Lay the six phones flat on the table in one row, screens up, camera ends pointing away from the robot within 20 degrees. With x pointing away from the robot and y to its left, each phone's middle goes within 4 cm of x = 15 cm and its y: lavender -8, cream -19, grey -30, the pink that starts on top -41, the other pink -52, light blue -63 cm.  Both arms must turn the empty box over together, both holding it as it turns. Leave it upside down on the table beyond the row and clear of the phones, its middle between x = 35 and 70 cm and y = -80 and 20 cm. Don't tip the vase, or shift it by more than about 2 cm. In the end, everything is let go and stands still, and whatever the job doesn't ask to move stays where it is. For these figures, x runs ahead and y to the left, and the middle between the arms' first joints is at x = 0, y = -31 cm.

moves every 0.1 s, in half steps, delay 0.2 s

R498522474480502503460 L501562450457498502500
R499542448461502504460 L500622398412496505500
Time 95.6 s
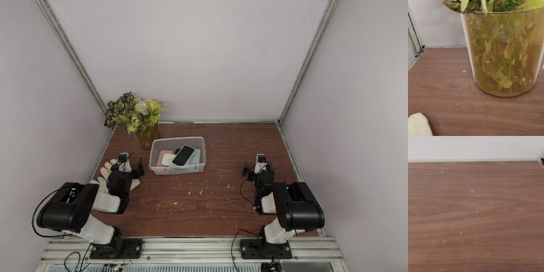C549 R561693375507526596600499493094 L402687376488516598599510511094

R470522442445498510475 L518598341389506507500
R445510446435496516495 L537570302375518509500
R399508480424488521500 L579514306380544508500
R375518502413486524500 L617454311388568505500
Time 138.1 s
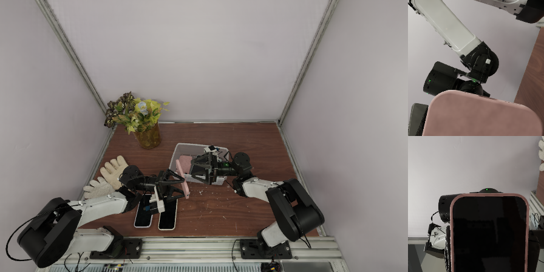C549 R483656343400496498496600496093 L477657325599496486501598479079

R498504501
R498504501 L501504502
R498504501 L501504502
R498504501
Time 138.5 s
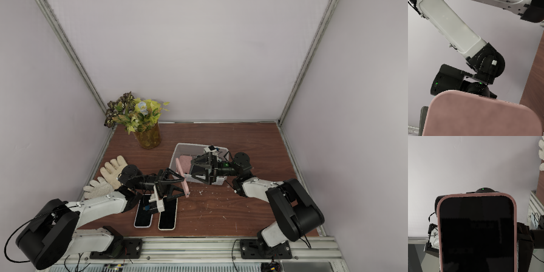C549 R483656343400496498496600496093 L477655325599495486503598481079

R500504503
R500504503
R500504503
R500504503
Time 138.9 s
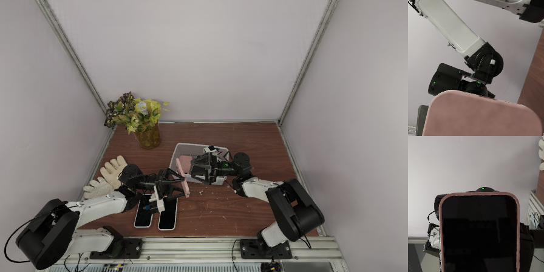C549 R483656343400496498496600496093 L477655325599495486502598480079

hold
R485502503501508502500
R470500507502514503500
R451500494502514503500
R441502486502512503500
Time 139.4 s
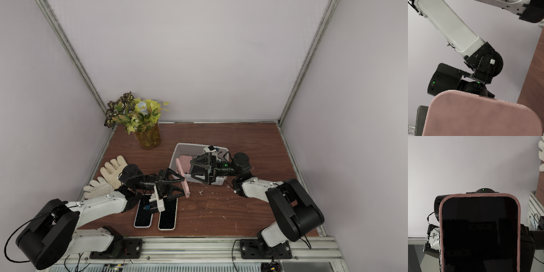C549 R481656343400495499495600496093 L477655325599495486502598480079

R451504481501506502500
R465504483500502500500
R485504496
R492502503
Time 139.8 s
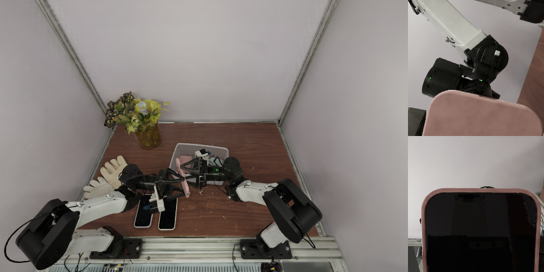C549 R473655338400494499494600498093 L477655325599495486502598480079

R496502505
R499502506
R500502503
hold
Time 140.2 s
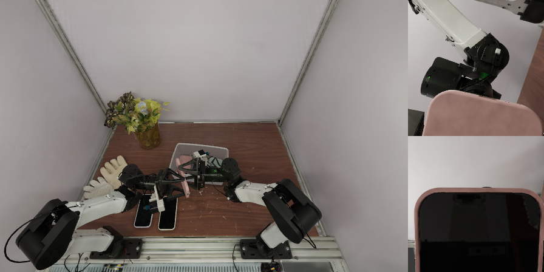C549 R471656338400495500495600498093 L477655325599495486502598480079

hold
hold
hold
hold
R500500500500500500467
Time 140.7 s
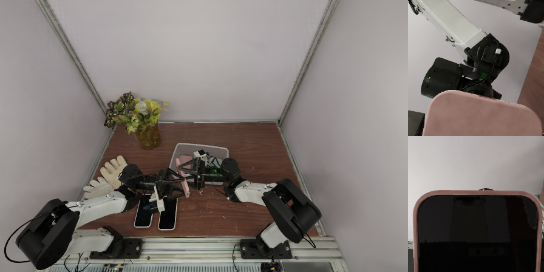C549 R471656338400495501495600498093 L477655325599495486502598480079

R500500500500500500467
R500500500500500500482
R500498500500500500486
R500498500500500500486
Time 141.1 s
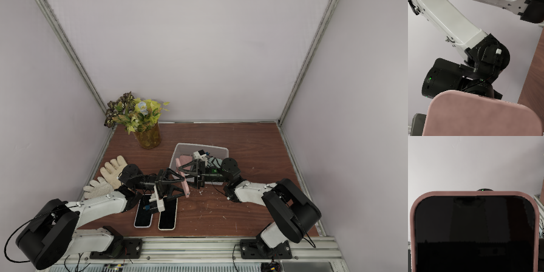C549 R471656338400495501495600498074 L477655325599495486502598480079

R500498500500500500486
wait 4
L500502500499500498515
L500502500499500498515
L500502500499500498513
R500492500 L500510500492500503500
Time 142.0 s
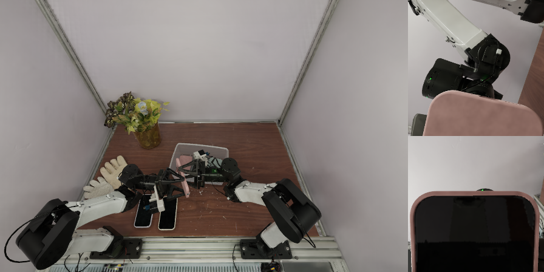C549 R471656338400495501495600497074 L477655325599495486503598482086

R500492500 L500510500492500503500
R500492500 L500510500492500503500
R512496503502498503490 L488510497492502503500
R523500508500496500490 L477510492491504504500
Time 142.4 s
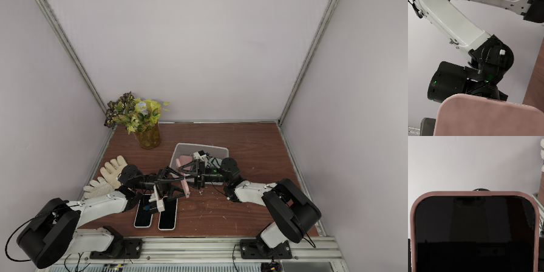C549 R471657338400496501496600496074 L477654325599494486504598483093

R549536523485506486490 L465516496479496505500
R571572540470518472490 L454522501466488508500
R604626503458538432490 L469540535426468514493
R629666456449550396490 L487556571391454520493
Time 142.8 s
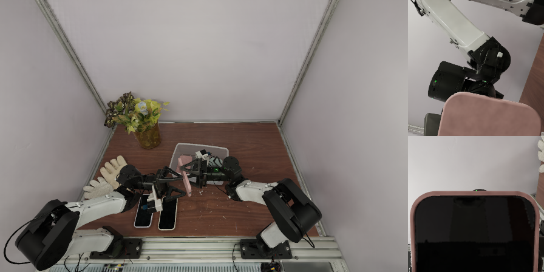C549 R475659341400499503499600494074 L475655325599494487503597477093

R639656423466548372490 L504574601363438526495
R648658414476544349490 L512588618351428530500
R649648419492532330490 L514586628352418531500
R653616425510518317490 L513592629350410532500
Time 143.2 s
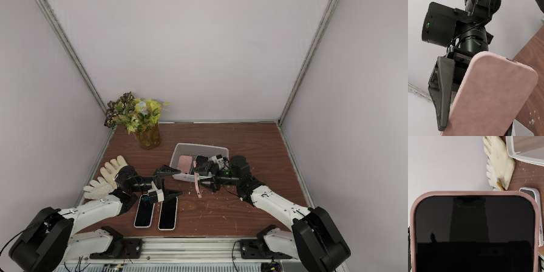C549 R487667342405524521520596481074 L473659331600499504503582443087

R642588436524498319490 L504598624356400536500
R629574453532486330490 L493602616363394540500
R602588470531480359490 L484602613374382545500
R577594481528478383490 L474600613382370552500
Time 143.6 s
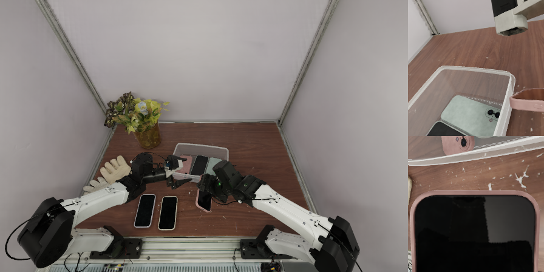C549 R496679332443577530575563480074 L478667350591526533525529408086

R547600490519486427490 L479588617404368555500
R521604502513492463490 L481574616424368558500
R522606503507500482490 L496578607448392548500
R523604501503502488490 L508584599468412538500
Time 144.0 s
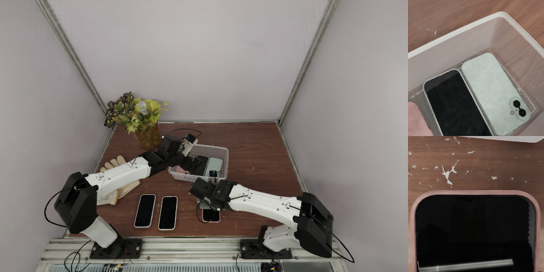C549 R502695326491593536600509501074 L485676374554568550575488435086

R523584501503504490490 L499608560483448525500
R524566500501504492490 L496618532495476514500
R528546497500504490490 L479610498494492512500
R531536495499504488490 L478592494495496511500
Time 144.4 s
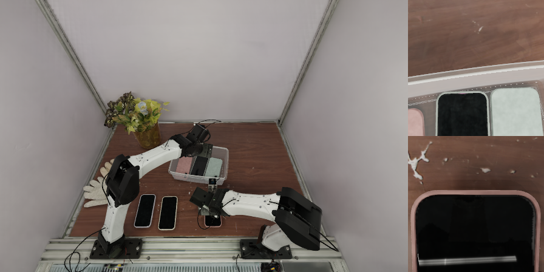C549 R504708325496593536600504502074 L493685390526581553595490469086

R532528494498504487490 L484560499497498510500
R535524494499504486490 L488538501499498508500
R537520493499504486490 L490524503500500507500
R537518493499504486490 L488518501500500507500
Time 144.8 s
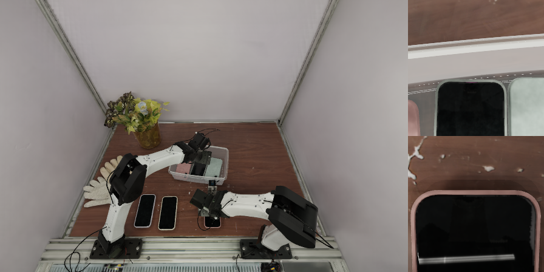C549 R504713326495593536600504502074 L491699388520584550596493473086

R537518490498504487490 L488518501500500507500
R536518491498504487490 L487520499499500508500
R531514492498504487490 L486520498499500508500
R524508495499502491490 L489518498498500507500
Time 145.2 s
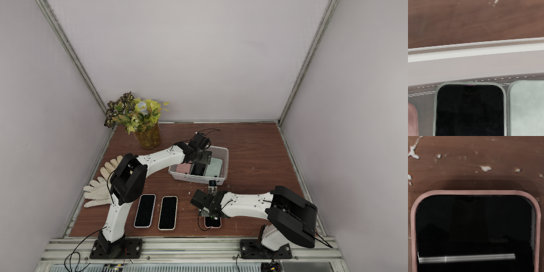C549 R505713326496593537600503502074 L491699389520584551596493473086

R515504497498502494490 L492512499
R510502497 L496504501
R504500499
hold
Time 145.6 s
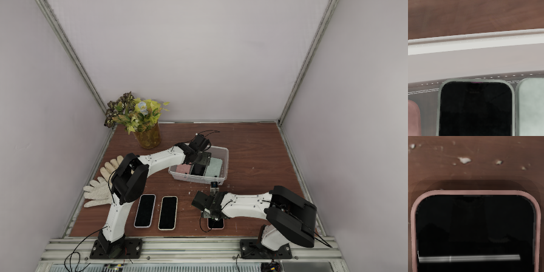C549 R508715325500593536600499502074 L490702388518585550596495474086

hold
hold
R498498501501500502516 L504510502503500498500
R498498501501500502516 L509520506506498495500
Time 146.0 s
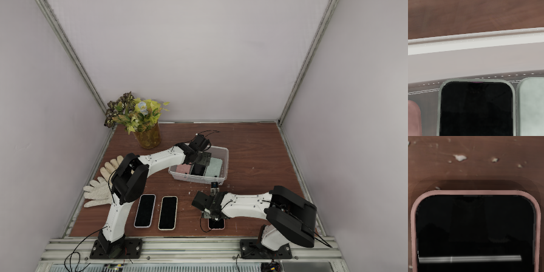C549 R508715325502593536600498502074 L490702388518585550596496473086

R497498500501500502513 L509544506505498496500
L509558506
R515482489495500494500 L508554504500498497500
R533462481491498484500 L507542500
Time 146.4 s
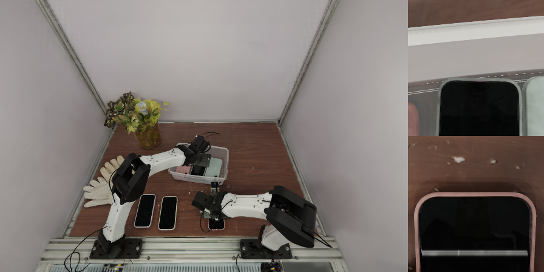C549 R509715325502593536600498501089 L489706388517585551596496473086

R540408483492498486500 L508516501502500496500
R542362487493498490500 L506510498
R526358498498498501500 L503510498
R516380505502498506500 L505510496
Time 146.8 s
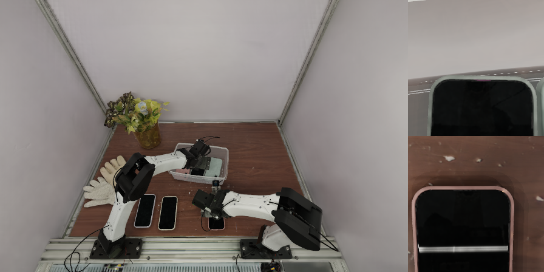C549 R511710324505594535600495501089 L489712388517585550596497474086

R519442499 L505510496
R517480493495496494500 L503510498
R514498492494496492500 L503510498
R506498495495496496500 L502510496
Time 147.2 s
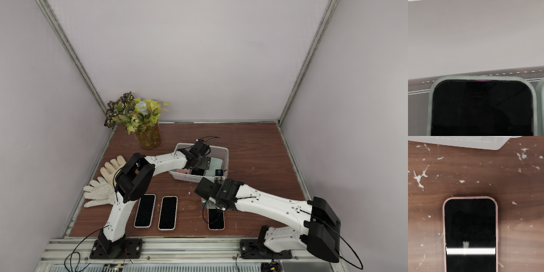C549 R511689326499592538600501500089 L489712389517584551596496474086

R503496498 L502510496
R500496497 L501508494
R498496497 L500508493
R495496496 L500508493
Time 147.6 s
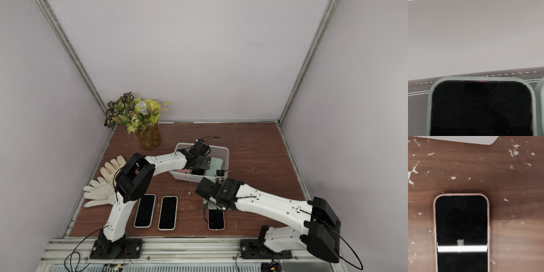C549 R513689325501593537600499500089 L490712389518584552596496474086

R496496498 L501508494
L501508494
L500508493
L500508493
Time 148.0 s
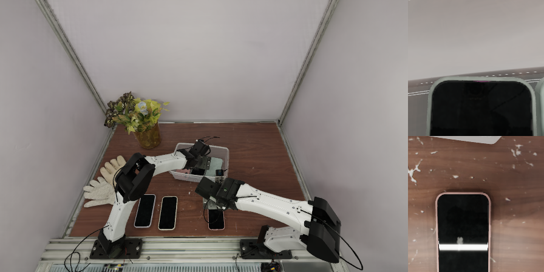C549 R512689325501593536600499501089 L490712389518584552596496474086

L498508494
L499508496
L501508494
L499508496
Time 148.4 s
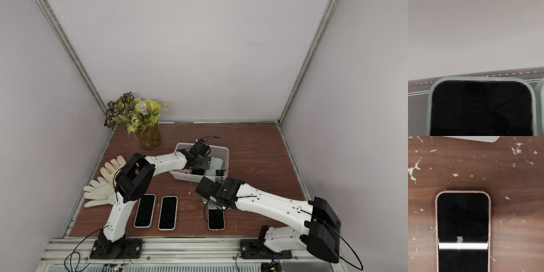C549 R513689325501593536600499502089 L490712389518584552596496474086

L500508493
L499508496497500502474
L500508493497500502474
L495508496497498502485
L495508496496498501486
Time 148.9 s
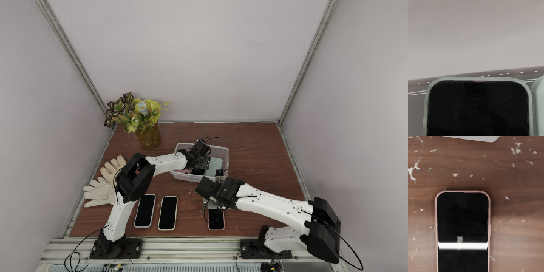C549 R513689325501593536600499502089 L490712389518583552596496473074

L495508496496498501486
R514494502496488498500 L495508496
R531488505492476496500 L495506496
R564468520492466499500 L495508496
R588456532491458501500 L495506496
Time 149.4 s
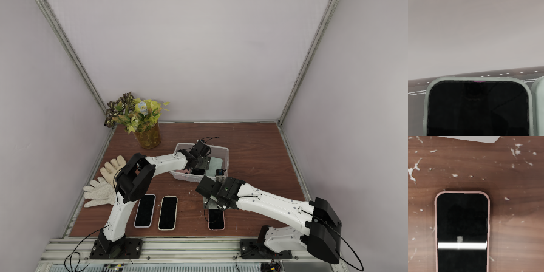C549 R514688325500594535600499503089 L490712389518583552596496473074

R606442547501458504500 L496494495
R606438554509454506500 L498484494
R604436558518458501500 L497448492
R602438562525462497500 L497412492
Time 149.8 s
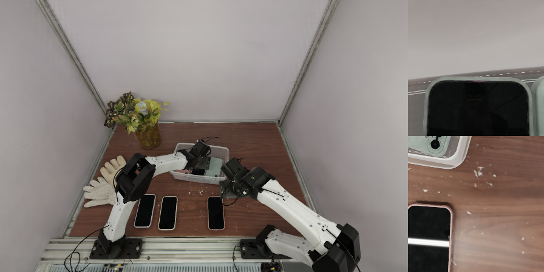C549 R531679333494593535600503509089 L490712389518583552596495474074

R575452549522470496500 L497360492
R553466538518478497500 L501310494504504499490
R518482524512484499500 L500282497509504496490
R499490518508488501500 L500262497516504491490
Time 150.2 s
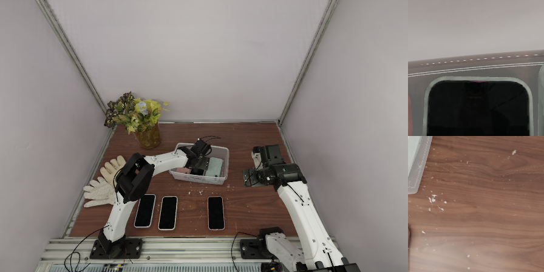C549 R550670342494590543599501511089 L488711386514588546597498475074

R489494515507492502500 L485272479518498487490
R489494515505494504500 L469290461519494486490
R491494514505496504500 L459326421519484486490
R491494514505496504500 L459348393519474486490
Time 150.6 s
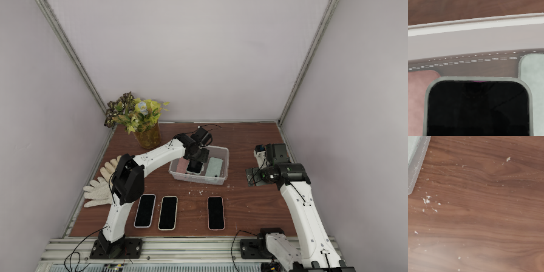C549 R553669343493589545599500516089 L486690382510591541597500476074

R491496514505496504500 L467382366521466487490
R492496513505496504500 L479406359522460486490
R494498512 L485424355527458483490
R496500508 L487430353533458481490
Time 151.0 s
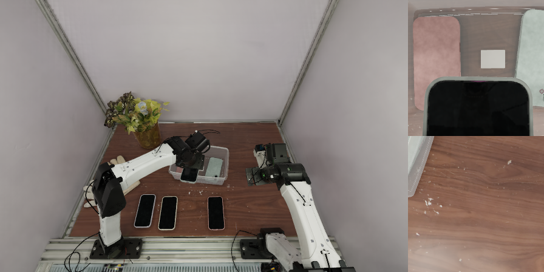C549 R552668343492588546599500517089 L481678362505592540599502485074

R498502504 L500448374536466474490
L512462395536474468490
L521502447531484465490
L531532492528490464490
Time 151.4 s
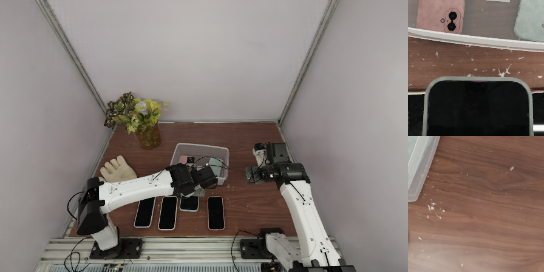C549 R552668345490587548598501518089 L481679333498590544600504496074

L531556522525494467490
L537564530524496468490
L537558530522498472490
L534552530521500477490
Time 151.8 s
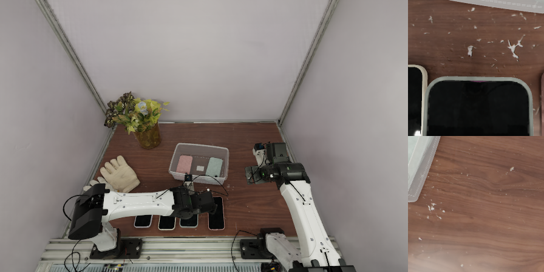C549 R552668345490587548598501518089 L479695324498588547600502500074

L533526528519500479490
L533506528519500479490
L532486526519500481490
L527478527518502484490
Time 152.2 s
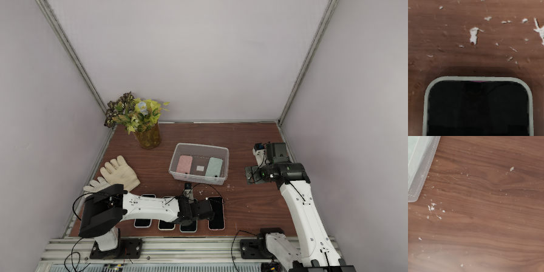C549 R552668345490587548598501518089 L477711324497588547600503501074

L525478524517502485490
L523476525515502487490
L525476524514500485490
L525476524512500486490
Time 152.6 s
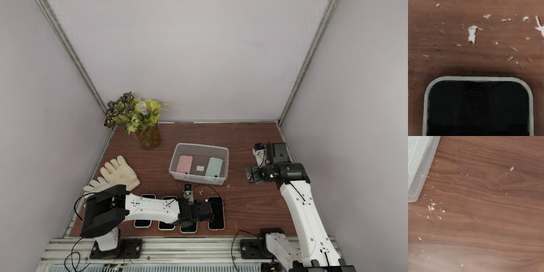C549 R552668345490587548598501518089 L477712324497587549600503500074

L525476524512500486490
L525476524512500486490
L522476523512500486490
L516476518510502490490
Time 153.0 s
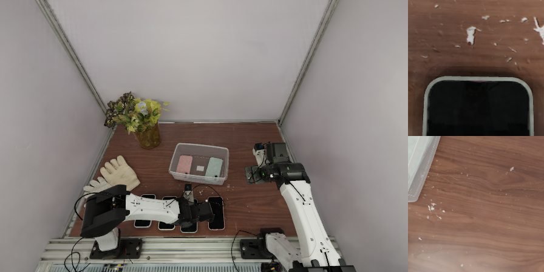C549 R552668345490587548598501518089 L478712324499587550600501501074

L509478513508502494490
L503480508506502498490
L501482504
L501484502
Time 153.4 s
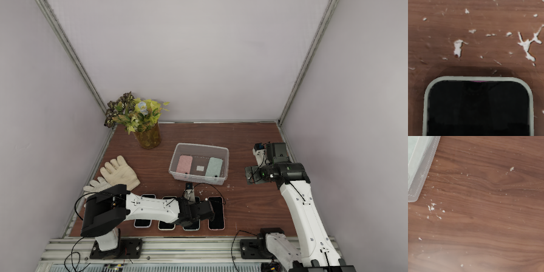C549 R552668345490587548598501518089 L480712327502585553600498501074

L503486500
L502492499
hold
hold
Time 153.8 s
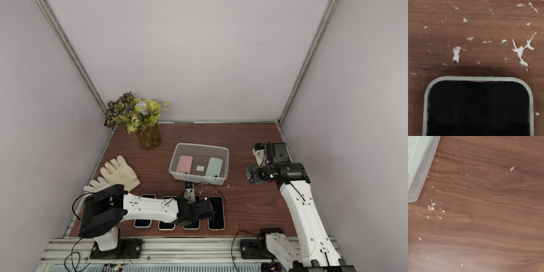C549 R552668345490587548598501518089 L480710327503584554600496500074

hold
L504498499
L504498499
L504498499
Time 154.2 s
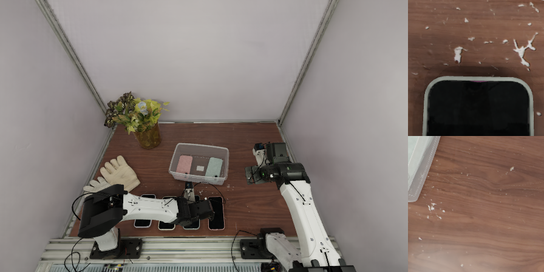C549 R552668345490587548598501518089 L480710327503584554600497500074

L504498499
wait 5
L503506500499500498490
L506512501499500496490
L503518500
L499524498500500500490
L493526498
L486526495498500507490
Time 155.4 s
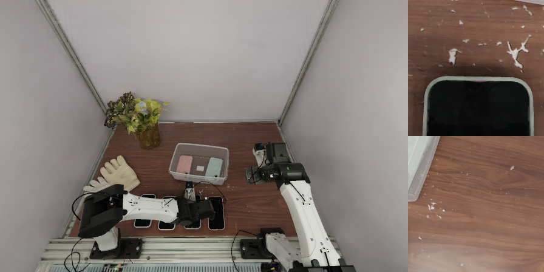C549 R552668345490588547598501518089 L481709328505584555600494500074

L486526495498500507516
L484526495498500507516
L484526495498500507513
L484528495496500508500
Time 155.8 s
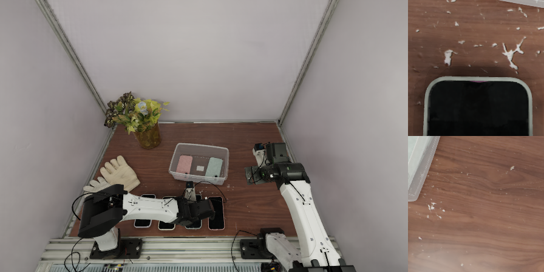C549 R552668345490588547598501518089 L482709328506583555600493500082

L484526495496500508500
L489522495498500507500
L480504493495500511500
L471484491495500516500
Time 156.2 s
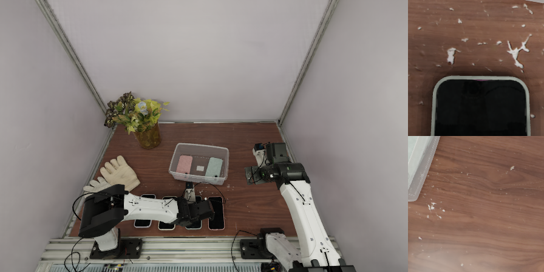C549 R552668345490588547598501518089 L481711328504584555600495500089

L469432491495500516505
L473384490495500514505
L497336500495506504500
L510318503496510498500
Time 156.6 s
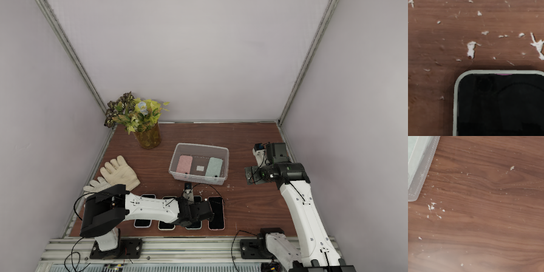C549 R552668345490588547598501518089 L477711327498585553600502500091

L530354535493522498500
L542398564488532501500
L554452612486540505500
L574486642488548507500
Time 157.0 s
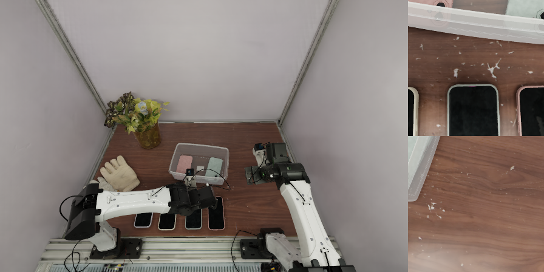C549 R552668345490588547598501518089 L483685329504584554600497497093

L579508653490552507500
L584510652494554502500
L587498650502552496500
L591488652510548490500
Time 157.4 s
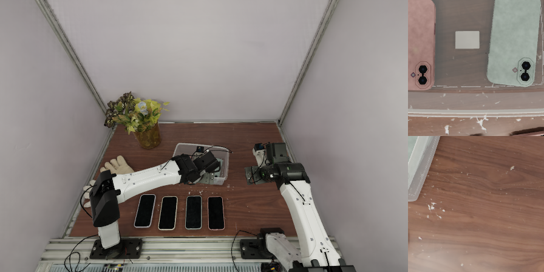C549 R552668345490588547598501518089 L491681355508587549598501482093

L586506628514538485500
L579528605515528484500
L562570558509518486500
L557594530506512488500
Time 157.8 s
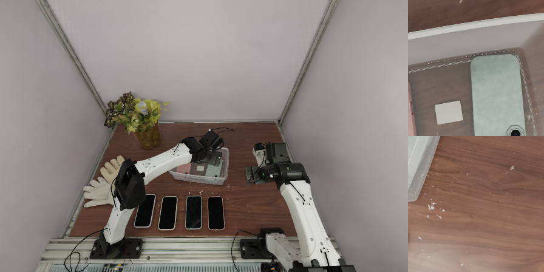C549 R552668345490588547598501518089 L500683377516585549594501467093

L539586506501508492500
L526574496496506495500
L523536498498506494500
L524508500500506490500
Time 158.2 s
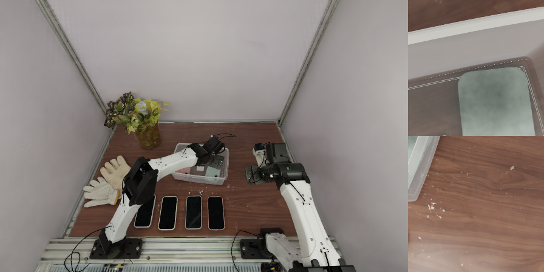C549 R552668345490588547598501518089 L504699383518585549593502462093

L526494501502506489500
L523494498500506490500
L520494497500506493500
L520494497500506493500
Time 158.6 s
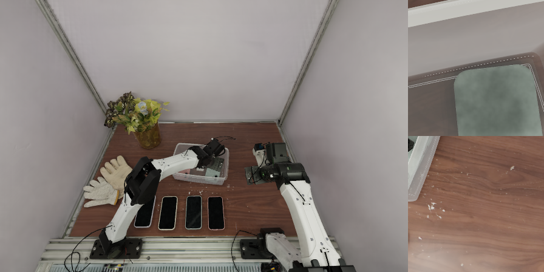C549 R552668345490588547598501518089 L504704383518585549593502462093

L518494497500506493500
L516496498501504494500
L510496497
L504498499
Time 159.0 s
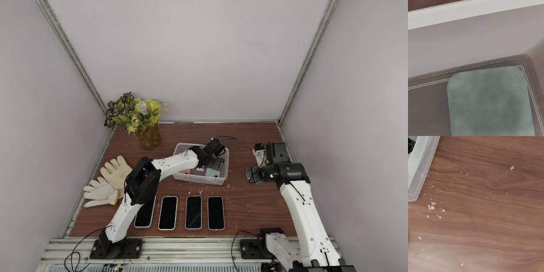C549 R552668345490588547598501518089 L506704383520585548592500461093

hold
hold
hold
hold
